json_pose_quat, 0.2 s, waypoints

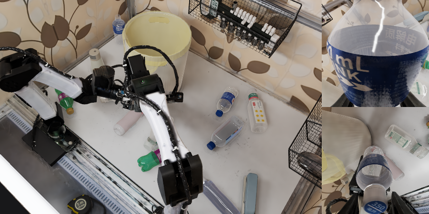R 225 6 276, 42 31 -85, -69 -50 -52, 45. L 275 44 181, 51 -84 -20, -77 -35 -53, 58. Camera -203 -398 1065, 45 36 -82, 63 -77 0
{"right": {"position": [0.225, 0.006, 0.276], "rotation": [0.244, -0.858, 0.435, -0.121], "gripper": 0.045}, "left": {"position": [0.275, 0.044, 0.181], "rotation": [0.143, 0.541, -0.552, 0.618], "gripper": 0.058}}

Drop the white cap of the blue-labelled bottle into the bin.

{"right": {"position": [0.225, 0.006, 0.275], "rotation": [0.243, -0.861, 0.430, -0.124], "gripper": 0.002}, "left": {"rotation": [0.143, 0.542, -0.552, 0.618], "gripper": 0.017}}
